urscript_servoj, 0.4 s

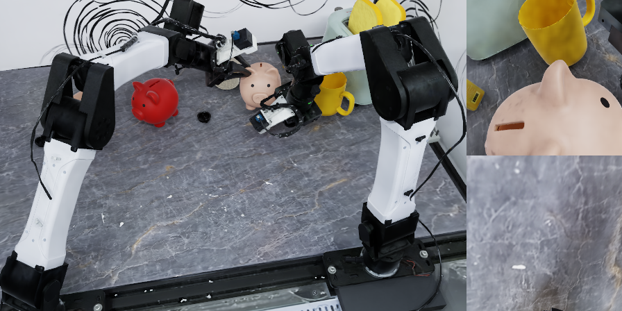R joints 13 102 63 -32 3 -98, 373 -229 56, 32 2 -95, 89 34 31, 1. L joints -34 139 120 -24 40 57, 453 -132 155, 10 -86 -50, -93 10 -36, 18. Camera -322 25 780, 64 -11 -76, -17 -99 0
servoj([0.2193, 1.7848, 1.0976, -0.5668, 0.0487, -1.7053]) # right
rq_move(253) # right
servoj([-0.5892, 2.4215, 2.1003, -0.4273, 0.6944, 0.9951]) # left
rq_move(207) # left

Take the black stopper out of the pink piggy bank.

servoj([0.1405, 2.0091, 1.3128, -0.6953, 0.0109, -1.7702]) # right
rq_move(255) # right
servoj([-0.5941, 2.4914, 2.0196, -0.1490, 0.6509, 1.1479]) # left
rq_move(255) # left
